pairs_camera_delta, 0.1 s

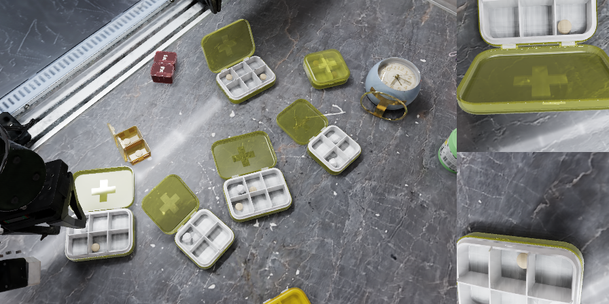R -219 95 519, 29 58 76, -95 25 18, 38. L -24 -259 677, 22 72 66, -86 46 -21, 5. Camera 569, 0 -46 -89

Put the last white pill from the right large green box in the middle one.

R: position x=+0 y=+0 z=+0 grip=+1 | L: position x=+0 y=+15 z=+3 rotation rx=-4.8 ry=-0.6 rz=-1.4 grip=-1
